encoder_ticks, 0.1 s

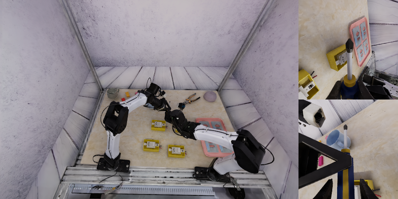R joints 51 84 46 3 24 56, 317 -32 170, 81 32 -48, -1 -83 -56, 39. L joints -29 112 90 -35 45 -32, 355 -27 173, -1 -81 -59, -20 -58 79, 22. Camera -186 57 890, 65 6 -76, 9 -100 0
2631,2999,2576,2087,2321,2680,39,1718,3327,3069,1654,2562,1684,22

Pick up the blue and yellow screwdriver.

2631,2999,2576,2087,2321,2680,40,1724,3326,3043,1677,2574,1462,8
